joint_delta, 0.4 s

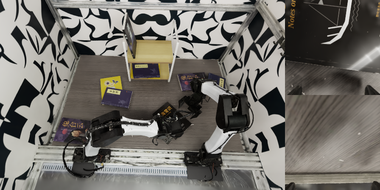R joints 7 105 67 -62 -13 52, 269 -237 36, -20 22 -96, -74 -68 0, 89. L joints -74 113 76 -35 -13 -34, 140 -89 28, 29 -18 -94, -63 -77 -4, 77. Camera -125 38 904, 50 0 -86, 3 -100 2

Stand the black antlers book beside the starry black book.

R502521474548500502501 L496523476558501497499
